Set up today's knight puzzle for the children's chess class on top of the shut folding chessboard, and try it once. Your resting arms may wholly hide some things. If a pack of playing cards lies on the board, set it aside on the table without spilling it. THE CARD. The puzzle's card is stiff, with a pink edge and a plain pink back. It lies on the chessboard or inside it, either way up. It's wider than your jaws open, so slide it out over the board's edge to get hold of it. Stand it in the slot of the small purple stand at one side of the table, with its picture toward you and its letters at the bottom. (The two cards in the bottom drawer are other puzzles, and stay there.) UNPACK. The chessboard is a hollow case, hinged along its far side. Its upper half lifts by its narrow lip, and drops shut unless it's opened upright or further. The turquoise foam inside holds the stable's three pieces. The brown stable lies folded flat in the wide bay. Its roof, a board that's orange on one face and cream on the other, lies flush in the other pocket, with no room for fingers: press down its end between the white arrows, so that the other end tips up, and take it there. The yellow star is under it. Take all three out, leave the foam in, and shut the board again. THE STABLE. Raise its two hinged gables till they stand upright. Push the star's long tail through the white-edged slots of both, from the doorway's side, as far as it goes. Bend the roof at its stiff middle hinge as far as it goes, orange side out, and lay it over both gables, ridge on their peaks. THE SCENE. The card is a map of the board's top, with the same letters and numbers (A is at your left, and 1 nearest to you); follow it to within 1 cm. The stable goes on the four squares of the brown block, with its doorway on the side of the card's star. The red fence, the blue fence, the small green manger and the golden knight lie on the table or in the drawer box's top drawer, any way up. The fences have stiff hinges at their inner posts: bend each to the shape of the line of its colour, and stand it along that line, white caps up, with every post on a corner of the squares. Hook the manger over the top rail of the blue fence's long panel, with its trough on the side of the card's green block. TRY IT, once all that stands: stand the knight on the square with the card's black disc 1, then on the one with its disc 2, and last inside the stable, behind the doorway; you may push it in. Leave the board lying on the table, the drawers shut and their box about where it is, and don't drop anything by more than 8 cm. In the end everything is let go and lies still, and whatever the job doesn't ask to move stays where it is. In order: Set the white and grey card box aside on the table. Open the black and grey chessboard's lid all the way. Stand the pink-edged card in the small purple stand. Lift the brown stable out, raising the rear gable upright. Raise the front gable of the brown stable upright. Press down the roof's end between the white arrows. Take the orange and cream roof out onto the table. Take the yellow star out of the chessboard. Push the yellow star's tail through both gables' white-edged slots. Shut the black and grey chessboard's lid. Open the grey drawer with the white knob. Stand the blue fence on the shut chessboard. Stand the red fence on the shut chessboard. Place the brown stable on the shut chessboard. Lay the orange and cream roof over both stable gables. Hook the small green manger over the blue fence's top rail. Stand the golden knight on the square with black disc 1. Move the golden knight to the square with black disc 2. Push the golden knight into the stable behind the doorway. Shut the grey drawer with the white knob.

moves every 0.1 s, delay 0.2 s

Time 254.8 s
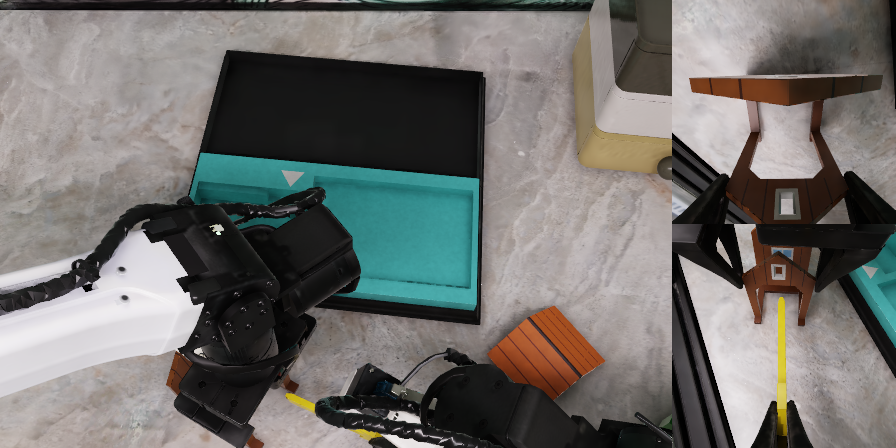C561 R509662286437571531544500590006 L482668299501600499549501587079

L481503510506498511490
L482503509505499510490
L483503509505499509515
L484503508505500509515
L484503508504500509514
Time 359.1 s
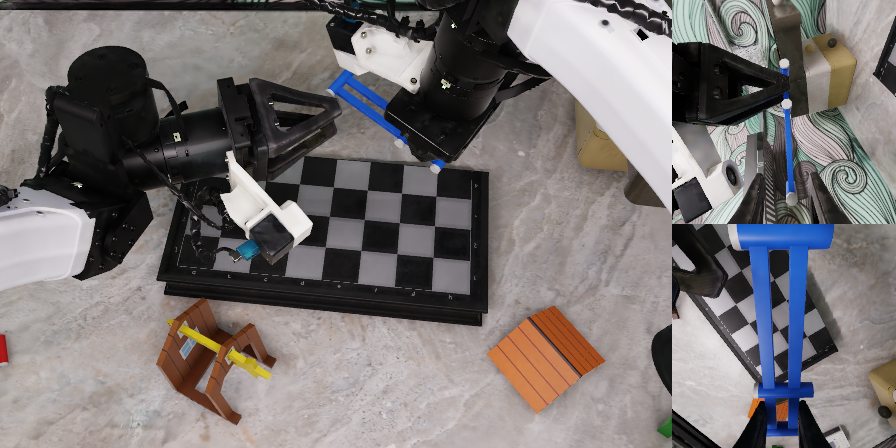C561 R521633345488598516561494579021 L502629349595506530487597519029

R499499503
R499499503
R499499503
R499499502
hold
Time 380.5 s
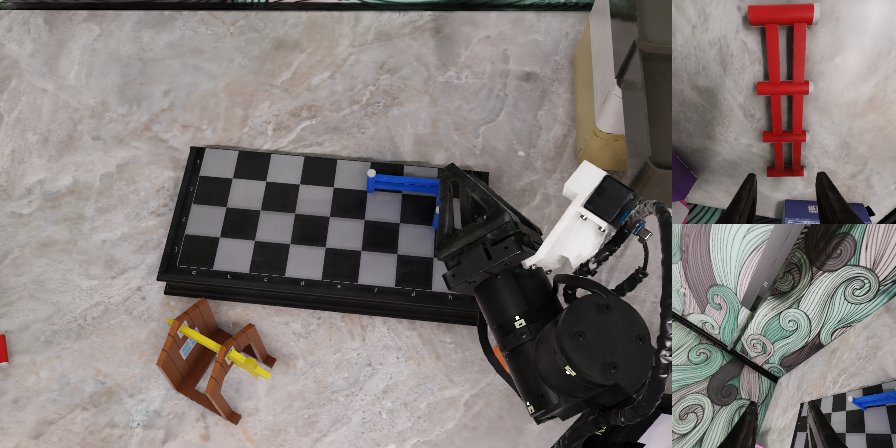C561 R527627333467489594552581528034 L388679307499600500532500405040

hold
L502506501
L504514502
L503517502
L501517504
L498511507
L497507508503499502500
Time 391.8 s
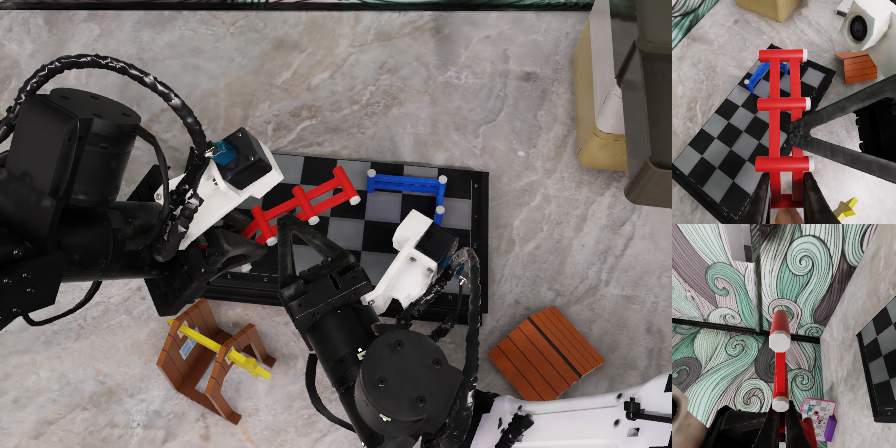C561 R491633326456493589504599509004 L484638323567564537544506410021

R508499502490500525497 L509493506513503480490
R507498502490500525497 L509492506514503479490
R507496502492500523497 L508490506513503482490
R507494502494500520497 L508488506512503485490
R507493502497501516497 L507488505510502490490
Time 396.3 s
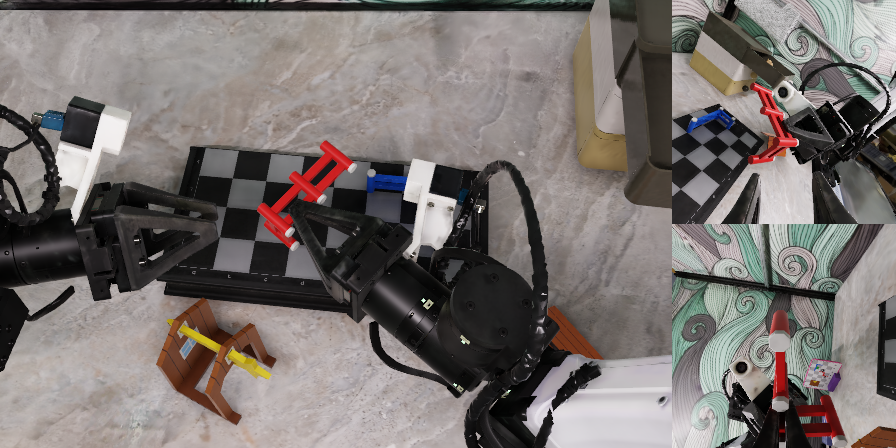C561 R492632327421491560506597522005 L477629324599501516513438423032

R487515476526462481496 L498501497496501498500
R488515477526462484496 L498503498496501499500
R489521477526462487496 L498504499496500500500
R491523477525462489496 L499506499496500500500
R494522479520467492496 L499505500
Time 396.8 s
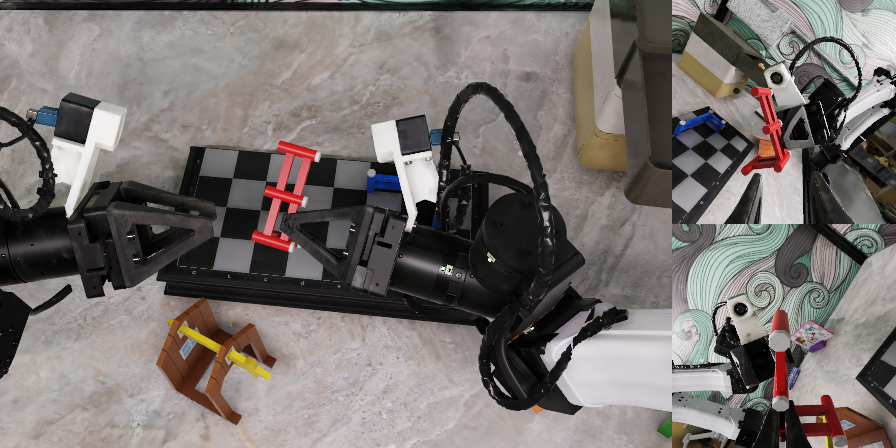C561 R489631324403495522509581558005 L476628323599498514510436423032

R496518480516472494496 L500504500
R498517483510479496496 L500502501
R499517487505485496496
R500518492500491496496
R500517496497495496496
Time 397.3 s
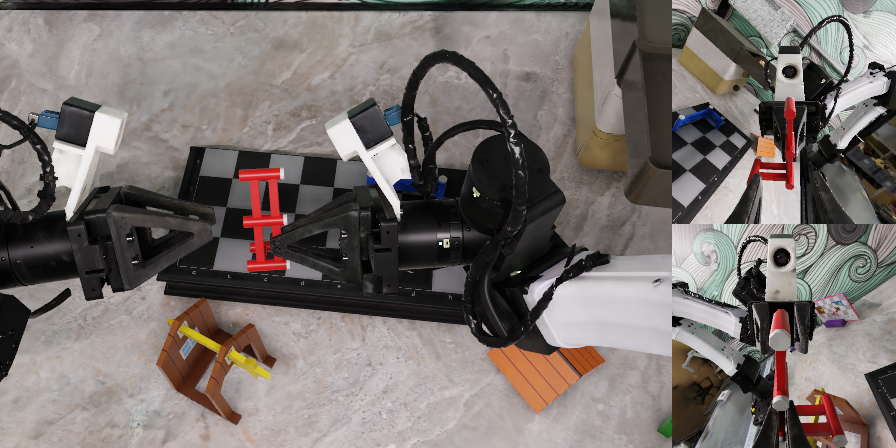C561 R488632319401499489491563577005 L476629323599499514510434425032

R499516499495498497496
R499515501494499497496
R499515501494500497496
R499511501495500497496
R500506501497500498496
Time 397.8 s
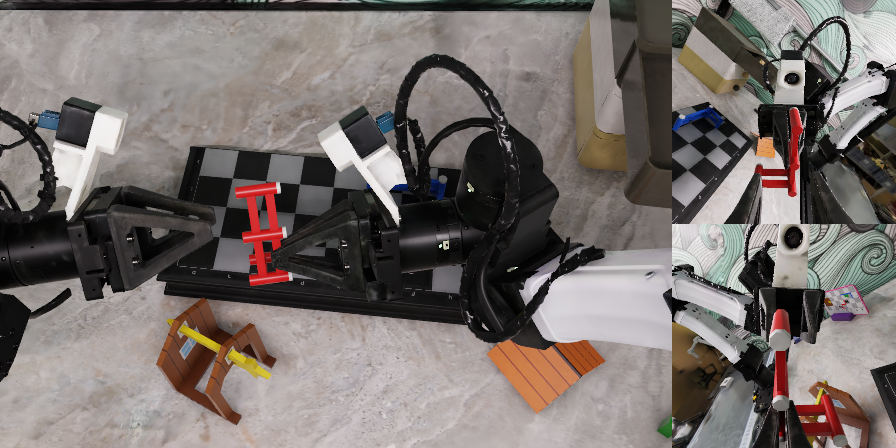C561 R488635318401500485489563577005 L476629323599499514510434425032

R500504500
R500502500
hold
hold
hold
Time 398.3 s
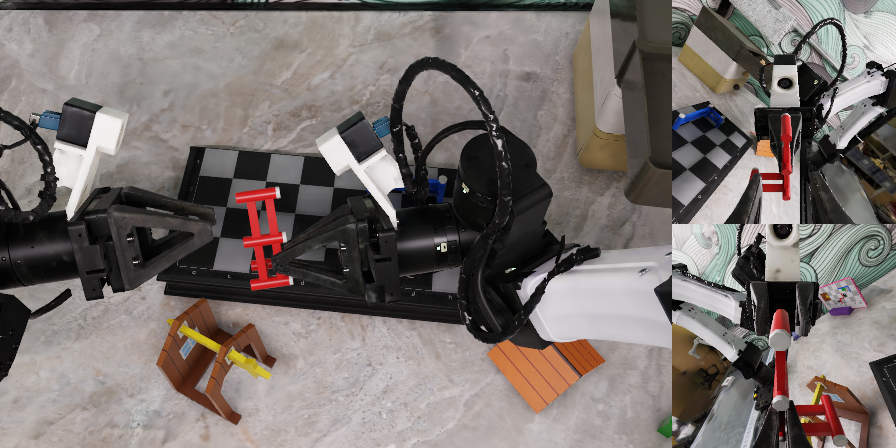C561 R488637318401501485490565575005 L476629323599499514510434426032

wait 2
L504499500
L508499500
L511499500
L512498502
L512498503
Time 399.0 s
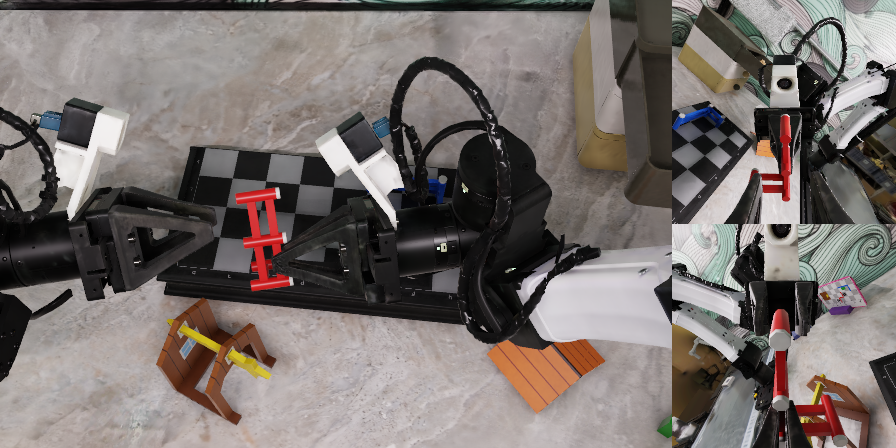C561 R488637318401502485490566575005 L477630322599499513510434426032

L512497505
L512495506
L512495506
L512494506
L512495506
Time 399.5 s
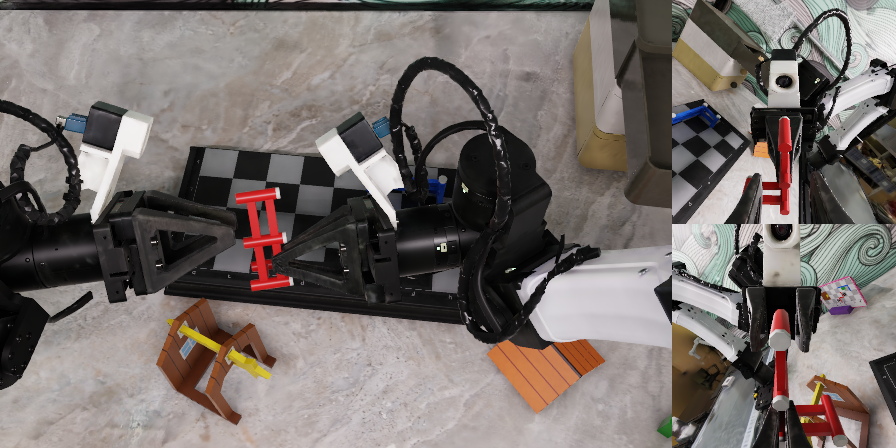C561 R488637318401502485490566575005 L482630322599500513509433426032

L510495506
L508495505
L505495504
L504494503
L503494503
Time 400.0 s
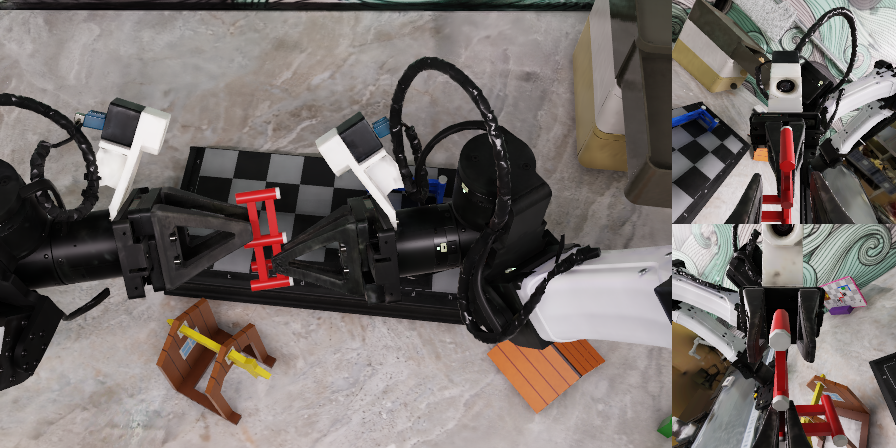C561 R488637318401502485490566575005 L484630323599500514510433427032

L503494503
L503494502503500499500
L503494502503500499500
L503495502
L502496501
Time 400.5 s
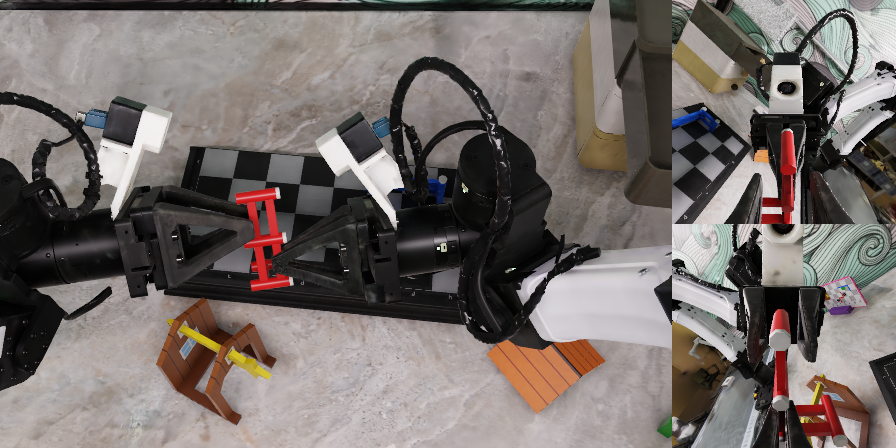C561 R488637318401502485490566575005 L485630323599500514510433426032

L501496501
L500498500
hold
hold
hold
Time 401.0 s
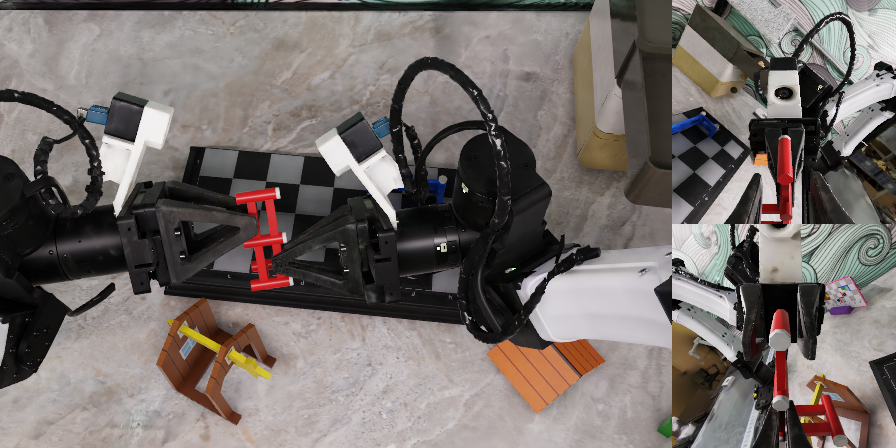C561 R488637318401502485490566575005 L485629324599499514510435425032

L500501500499501500468
L500501500499501500468
L500500500499500500488
hold
hold
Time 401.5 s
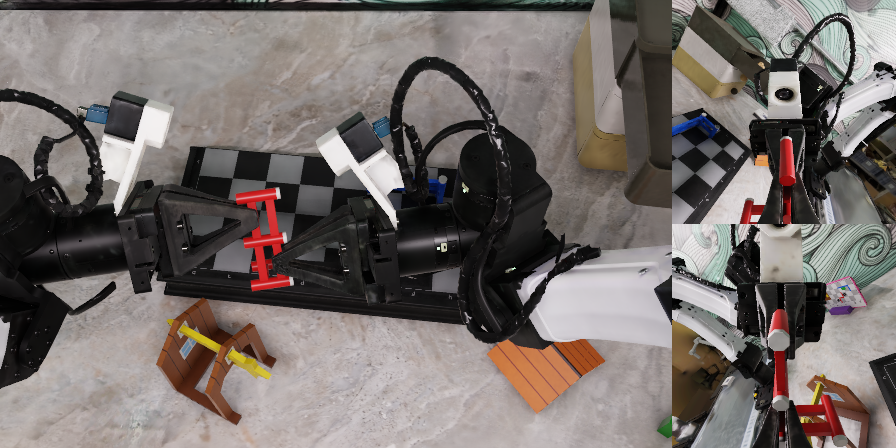C561 R488637318401501485490565575005 L485629324599499514510435425004

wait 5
R500500500495500499496 L500499498504500501497
R500499499491500499496 L500499498508500502497
R500498498485500498496 L500499497514500503497
R500498498481500497496 L500498497519500503497
R500498497479500496496 L500498496522500504497
R501497497477501496496 L500498496524500504497
R501496497476501496496 L500498495525500504497
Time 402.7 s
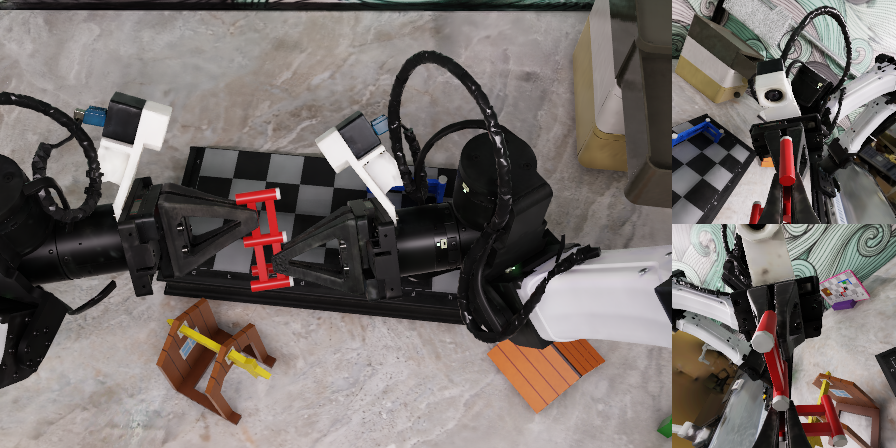C561 R488636318401501485491575565005 L485629324599499515512445417004

R501496496475501495496 L500498494525500504497
R501496496475501495496 L500498494525500504497
R501495496475501495496 L500498493525500504497
R501496495474501495496 L501499493525500504497
R501496495474501495496 L500500493526500504497
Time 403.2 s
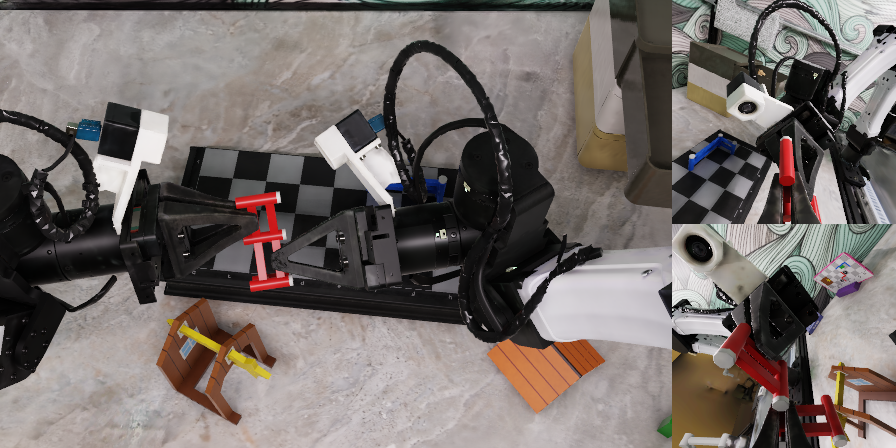C561 R488635318401501485494589544005 L486628323599500515514469406004

R501497495474501495496 L500500493526499504497
R501497495474500495496 L500501492526499503497
R501497495478500495496 L500501493522500503497
R501497496481500496496 L500501493519500502497
R501497496486501497496 L500500494514500502497
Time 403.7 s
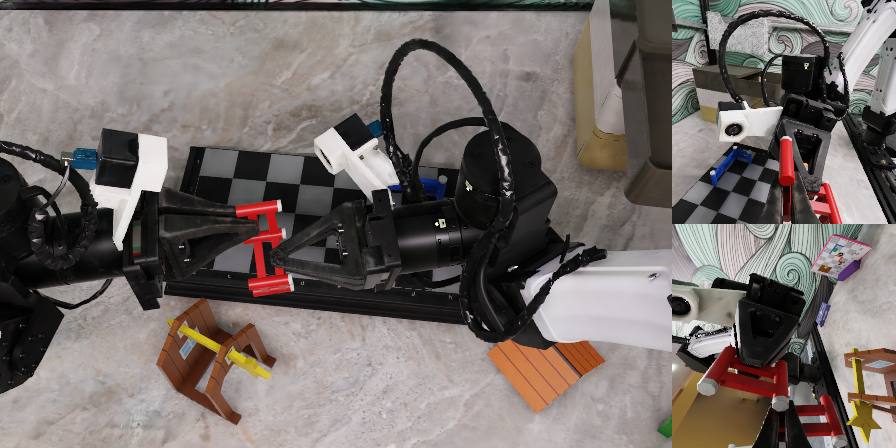C561 R488634317401500485497598519005 L486628322599500515515495401004

R501498496489500497497 L500500495511500501497
R501498496492500498497 L500500495508500501497
R501499496494500498497 L500500495506500501497
R501499496495500498497 L500500496505500500497
R501500496496500498497 L500500496504500500497
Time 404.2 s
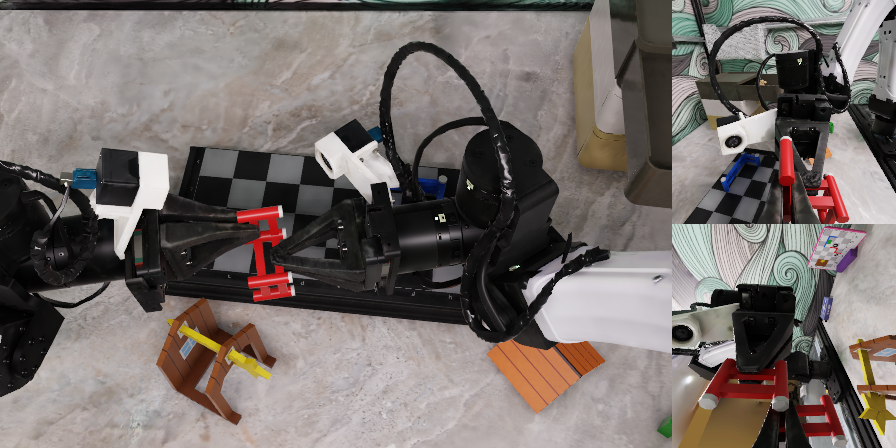C561 R488634317401500486499600510004 L486628321599499514514505401004

R501500497497500499497 L500501497
R500501497 L499501498
R500501498
R501501498
hold
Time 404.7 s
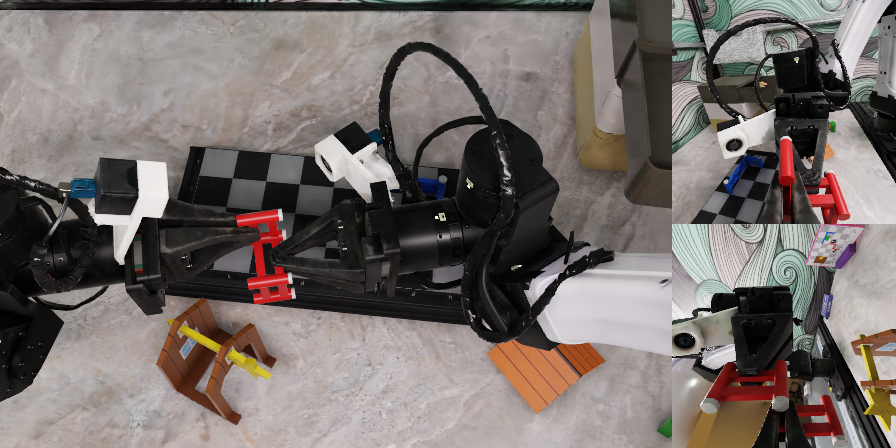C561 R488633317401501485500600506004 L486628320599499515515509401004

hold
hold
hold
hold
L500500500499500500519
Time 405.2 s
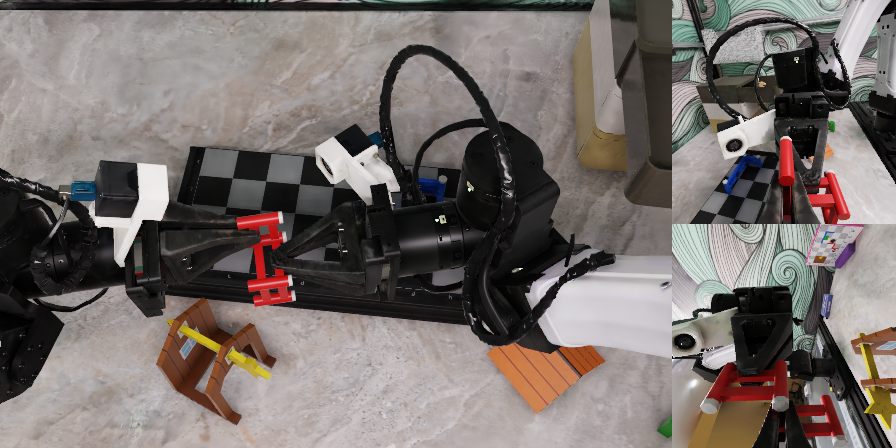C561 R488634316401501486500600506004 L486628320599499514514509401004

L500500500499500500519
L500500500499500500514
R499498501
R499498502
R499498502
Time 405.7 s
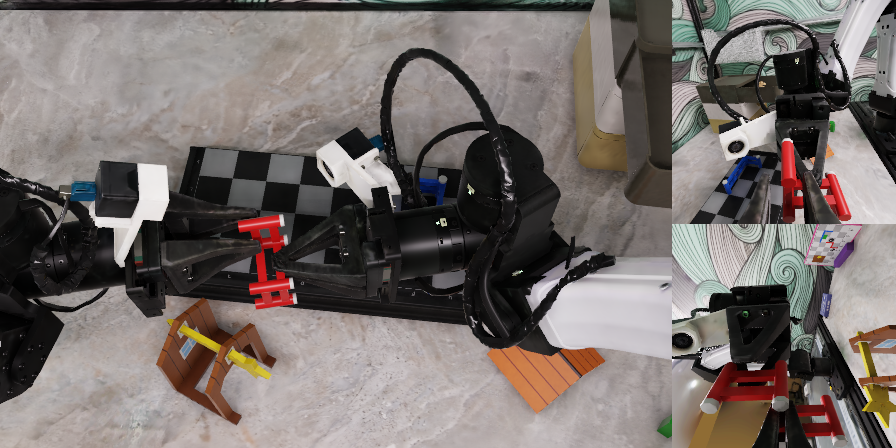C561 R488634316401501486501600505005 L486628320599499514514509401021

R499498502 L493500500
R499498502 L485501499
R499498502 L477502497499500501500
R499498502 L472504494
R501500504504498498496 L480506492499503504500
R502503507506496495496 L489507491499504507500
R503506506508494492496 L497509491499506509506
R505509504507493490497 L498508495499505510506
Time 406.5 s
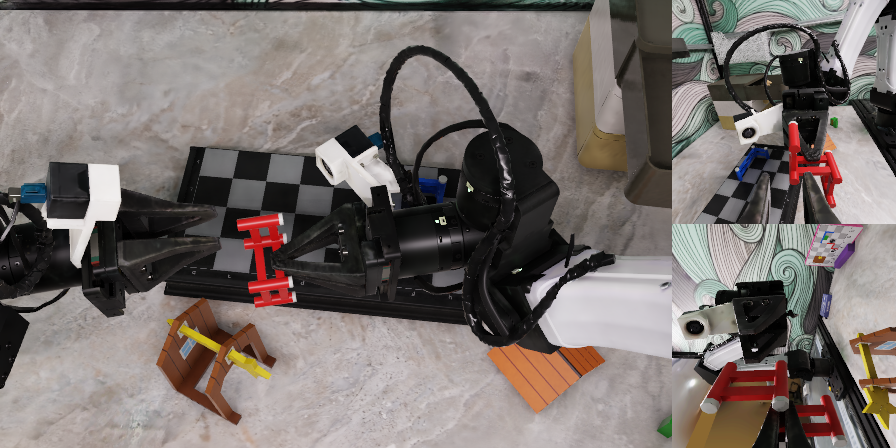C561 R487634317401503485501600509005 L477627319599501516516510402021

R506512500506492490496 L498510497498505511506
R507512497506491490496 L497513496497504511500
R508512495505491490496 L497514494497505511500
R509513494504490490496 L497514492498505512500
R509515494504490490496 L497513491498505513507
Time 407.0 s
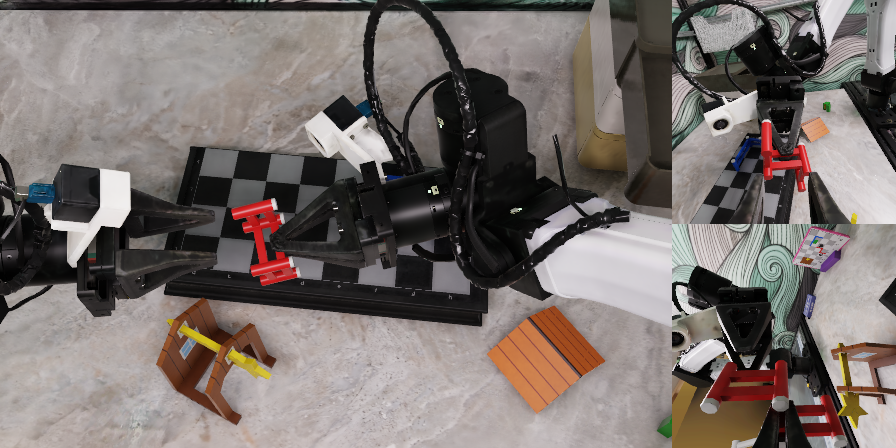C561 R488635322403515480511597522005 L477629318599513511509515401029

R510518493503490489496 L498514491499505515507
R510523493502489487496 L497518489498506519510
R511525493502489486496 L497522488498507522506
R512526495504489484497 L496527484498509530513
R515527495506488482497 L495531479499511537511
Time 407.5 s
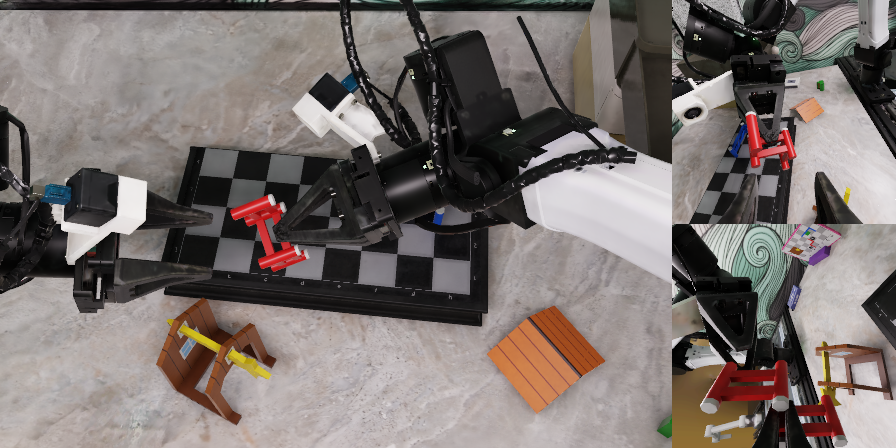C561 R488636324408528473517591537005 L476630317595530507501520402041

R517529496509485478497 L492533476500513543517
R518531497513482474497 L489535474500513547512
R521534498516479470497 L485536474499513550517
R524537497517478467497 L482536476500512551512
R526538496518476465496 L479535478501511552517
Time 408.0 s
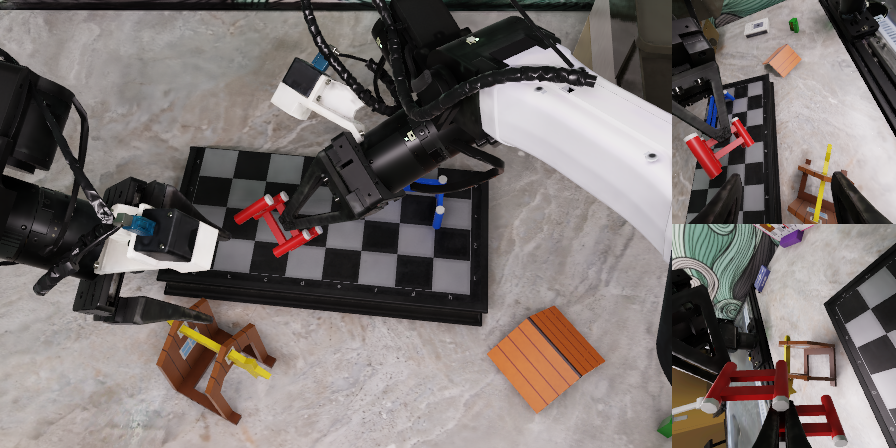C561 R490641331422555471529574560005 L477638311572570498476522406068

R527538495518475464497 L476534480501511552511
R528537497519475463496 L476528484501508545511
R530536500519476463496 L476521489501505538506
R530535502520477462496 L478514493500501528505
R531535505521477462496 L483508495500500521500
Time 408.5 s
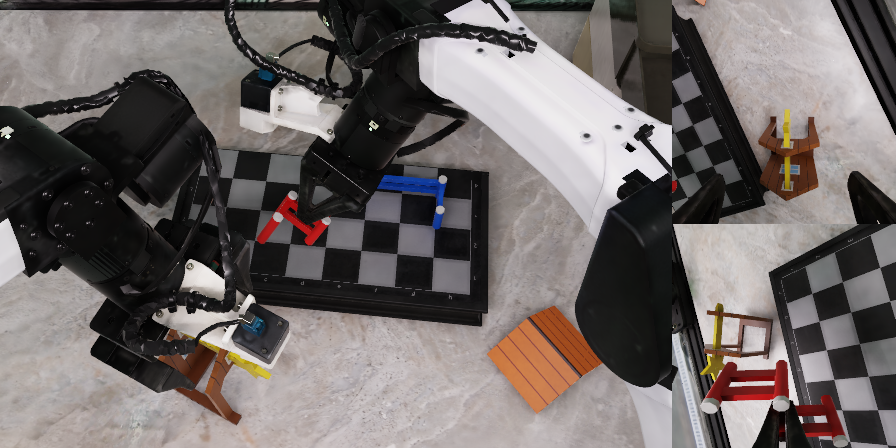C561 R494651337456587480530536588005 L475648303525597496450509414089

R528530504517481467496 L487505496498499514500
R526525503513484472496 L491503496497498509500
R522519502508489479496 L493502496497498506500
R520516499504493483496 L495502496496498505500
R515515495500496487496 L496502496496499505500
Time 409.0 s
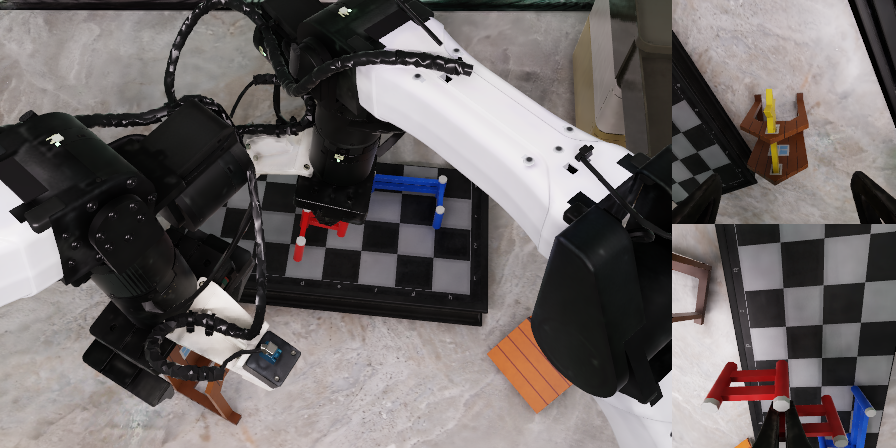C561 R499658341490599499516502599005 L471650304511599499449505414091

R512515491496497490496 L497502496496499504500
R510515488494498492496 L498502497498500502500
R509514487493498493496 L498500497
R509513486493499493496
R508513486493499494496
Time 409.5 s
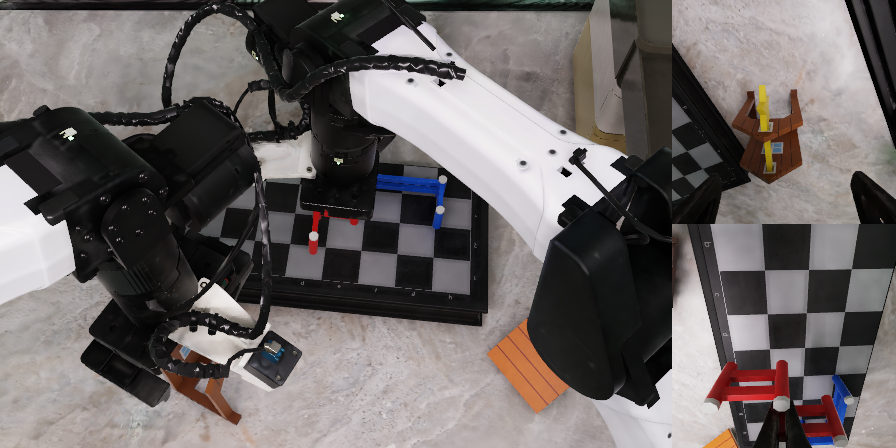C561 R501659343495600504513496599005 L470650303507600497449501414091

R507511487494499495496
R507508489495499496496
R506505492496500497496
R503502495
R501501498
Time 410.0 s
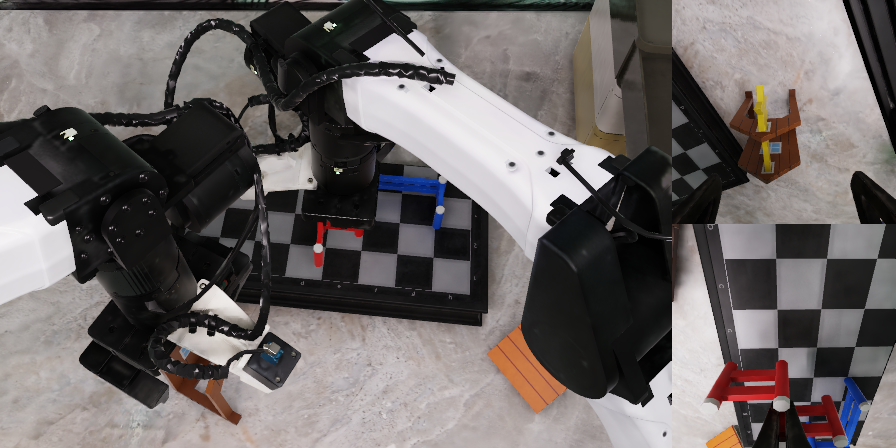C561 R502661341499600500512500599005 L470650303507600496449500414091

hold
hold
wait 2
R499505501
R499510501501501501496
R499514501
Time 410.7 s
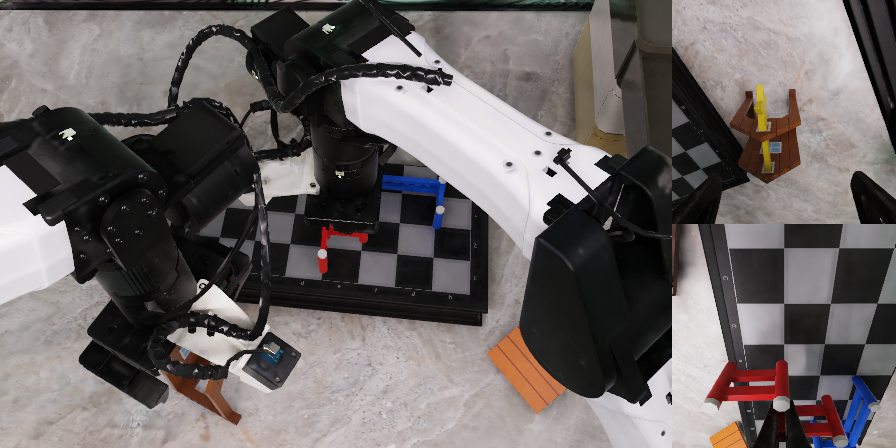C561 R503662340501600498512502599005 L470650303507600497449500414091

R498513502
R496508505503502502496
R495505506503502503496
R496503505503502502496
R496503504502501502496
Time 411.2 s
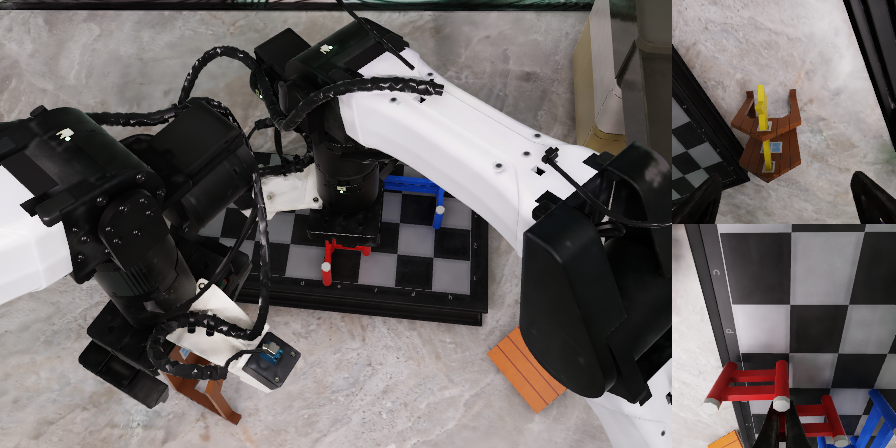C561 R504668339502600497512503599005 L470650303507600497449501414091

R497502503
R498501503
R498501502
R498500502
R498500502
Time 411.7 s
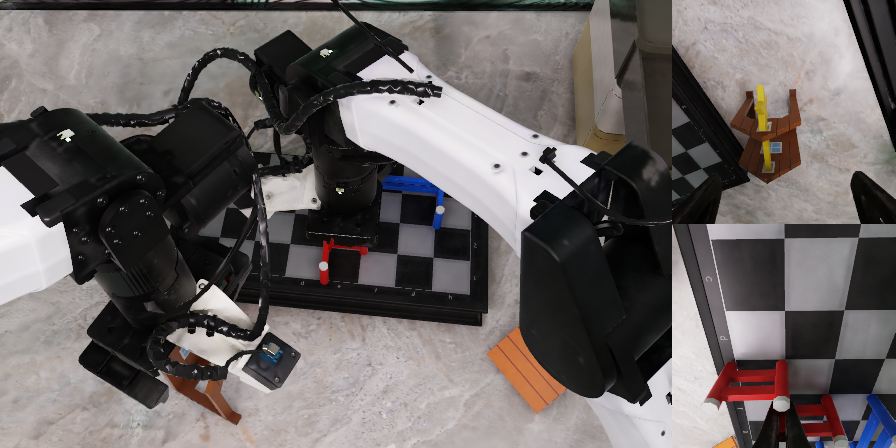C561 R503668340501600498512502599005 L470650303507600497449501414091

R498500502
hold
hold
hold
hold
hold
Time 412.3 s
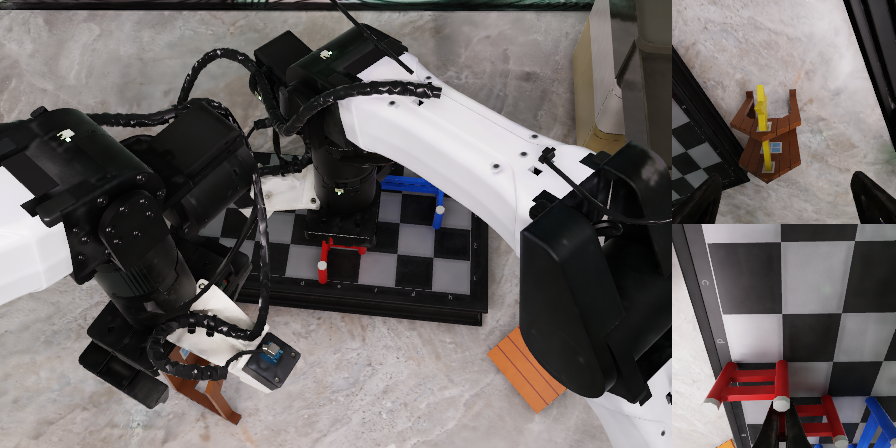C561 R503669340500600499513501599005 L470650303507600497449501414091

hold
hold
R500499499500500500518
R500499499500500500518
R500499499500500500514
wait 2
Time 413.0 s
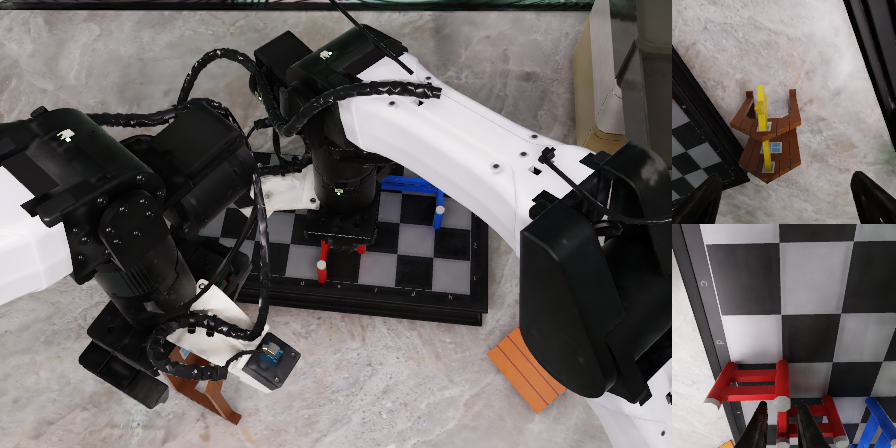C561 R503669340500600499513501599021 L470650303507600497449501414091

hold
R500493500
R500488500
R500483500
R500478501
R502470498502500501500
R505465495
R507458492502500502500
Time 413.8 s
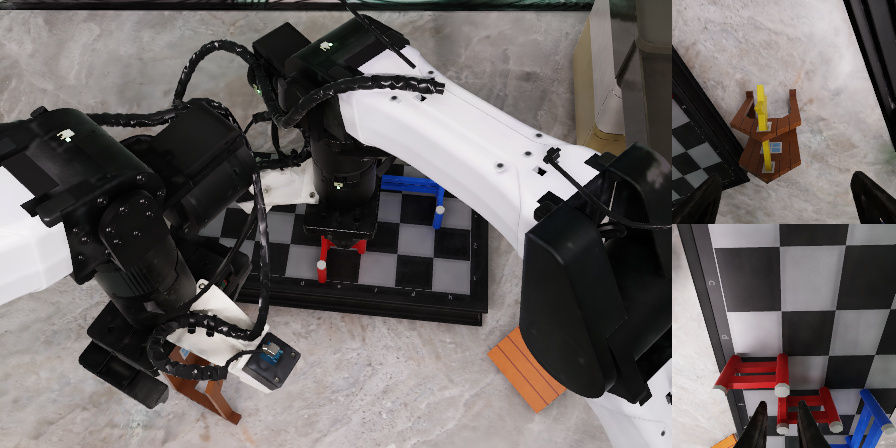C561 R503665340500600499513501599021 L470650303507600497449501414091

R508449493504500503500
R519453489504502503500
R530462486503504501500
R547478479500506498506
R558490476499508496506
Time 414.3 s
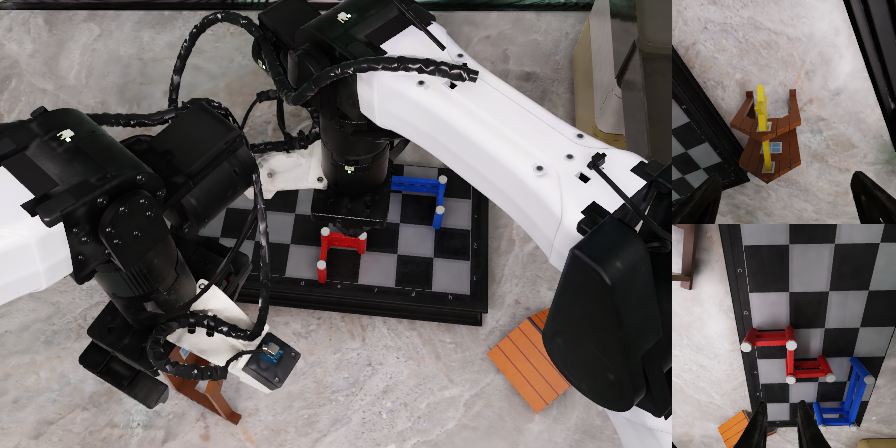C561 R506653336499600501513499599021 L470650303507600497449501414091

R568497476499510495507 L503504501
R571497476501511495505 L506507502
R571495477502511496507 L512514505
R572495476503511496505 L517520508
R572496476502510495506 L517523509
